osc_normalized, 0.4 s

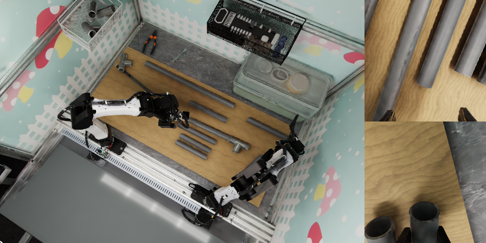R 289 -468 31, 1 -1 -100, -36 -93 1, 26. L 241 36 97, 24 -37 -90, -92 -39 -9, 56. Camera -76 -184 1206, 28 16 -95, 49 -87 0

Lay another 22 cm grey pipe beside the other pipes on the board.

[0.026, 0.129, 0.327, -0.012, -0.014, 0.141, 1.00, 0.086, 0.301, 0.000, -0.055, -0.087, 0.253, -0.21]
